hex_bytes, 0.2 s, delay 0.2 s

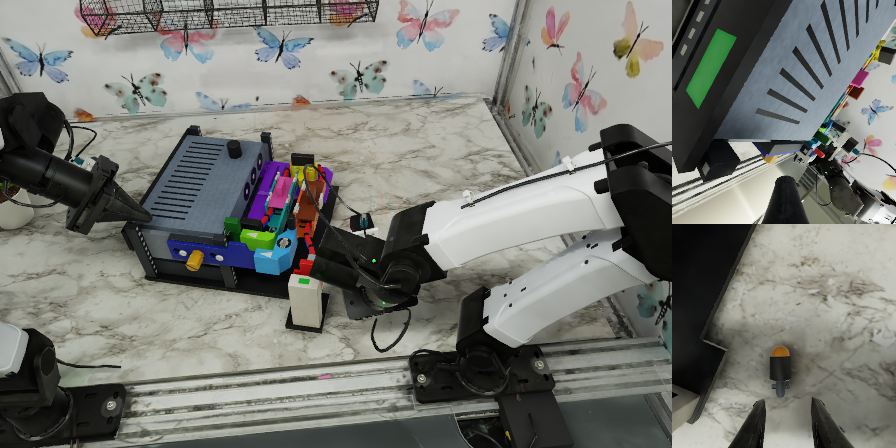R 48 636 448, -9 87 49, 97 -3 23, 36. L -298 520 516, 70 70 12, 59 -67 46, 0. Camera 685, -1 72 69, 100 1 0

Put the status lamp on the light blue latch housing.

7F87F785980E8007FC9EB800800800800800800FFF
